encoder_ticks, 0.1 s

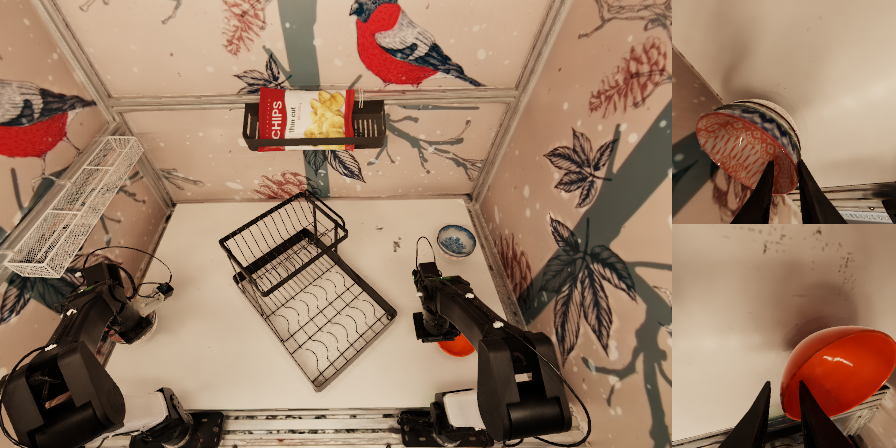R joints 6 79 42 -54 11 6, 197 -316 53, -2 -20 -98, 1 -98 20, 29. L joints 30 77 47 -45 -6 68, 217 452 90, 15 23 -96, -59 -76 -28, 24. Camera -107 -75 882, 64 1 -77, 0 -100 -2
2115,2949,2527,1430,2178,2119,29,2392,2919,2580,1535,1983,2825,24

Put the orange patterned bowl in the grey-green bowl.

2115,2950,2527,1430,2178,2119,28,2390,2920,2581,1523,1982,2825,24
